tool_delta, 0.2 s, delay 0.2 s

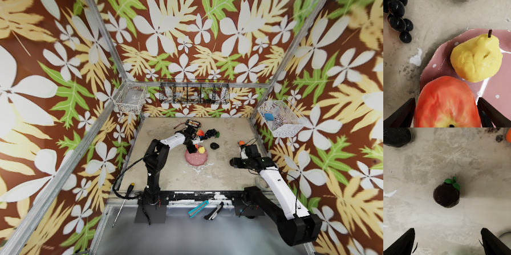R 335 763 309, -5 93 38, 100 6 -1, 86. L 19 838 472, 36 92 12, 32 0 -95, 77. Camera 885, 0 77 63, 100 0 0

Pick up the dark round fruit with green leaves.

R503499560500501500501 L512515410487511473499
